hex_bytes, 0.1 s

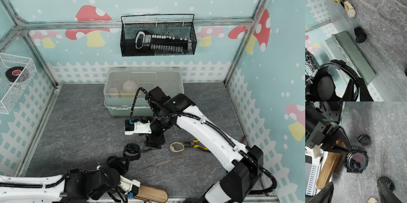R -37 638 312, -54 83 -15, -14 8 99, 69. L -105 727 277, 45 48 75, -55 81 -19, 8. Camera 886, 0 78 62, 100 0 0

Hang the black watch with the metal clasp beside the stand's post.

800800800800800800451800800800800800800F6E
